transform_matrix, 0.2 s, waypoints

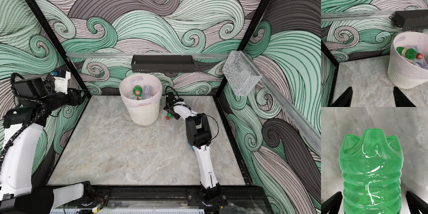R 541 -159 25, 45 -8 -89, -59 -78 -23, 94. L 383 323 395, 90 -19 -40, -20 -98 1, 64. Camera -59 -63 801, 65 0 -76, 0 -100 0
right matrix: 0.672 -0.587 0.451 0.541 -0.627 -0.776 -0.076 -0.159 0.394 -0.232 -0.889 0.025; gripper: 0.094
left matrix: 0.391 -0.200 0.898 0.383 -0.072 -0.980 -0.186 0.323 0.918 0.008 -0.398 0.395; gripper: 0.064

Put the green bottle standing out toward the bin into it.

right matrix: 0.658 -0.578 0.483 0.552 -0.632 -0.772 -0.061 -0.162 0.408 -0.265 -0.874 0.030
left matrix: 0.391 -0.200 0.898 0.383 -0.073 -0.980 -0.186 0.323 0.917 0.008 -0.398 0.395; gripper: 0.065
